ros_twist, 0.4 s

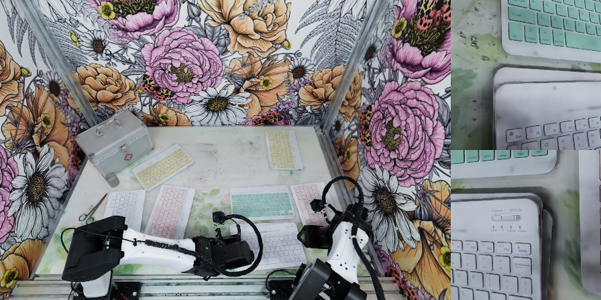R 154 -335 68, 33 32 -89, 5 -95 -32, 40. L 148 -92 60, 61 -32 -73, -1 -92 39, 41. Camera -147 -66 877, 65 0 -76, -1 -100 0

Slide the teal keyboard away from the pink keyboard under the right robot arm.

right_twist: {linear: {x: 0.107, y: -0.001, z: 0.013}, angular: {x: -0.36, y: -0.11, z: 0.01}}
right_gripper: {position: 0.040}
left_twist: {linear: {x: -0.001, y: -0.002, z: 0.008}, angular: {x: 0.00, y: 0.00, z: 0.00}}
left_gripper: {position: 0.040}
